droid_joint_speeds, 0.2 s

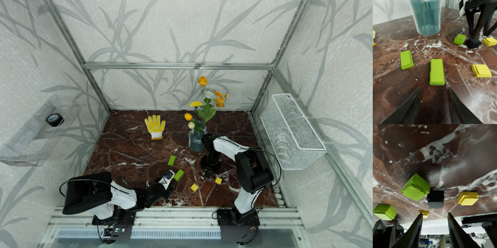R joints 23 101 63 -65 -13 47, 212 -171 50, -28 13 -95, -42 -91 0, 46. L joints -71 91 14 42 -31 -17, 172 32 33, 68 -52 -52, -62 -78 -3, 48. Camera -120 -52 886, 64 0 -77, 1 -100 0

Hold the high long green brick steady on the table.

[0.00, 0.00, 0.00, 0.00, 0.00, 0.00, 0.52, 0.00, 0.18, -0.04, 0.23, 0.01, -0.01, 0.49]
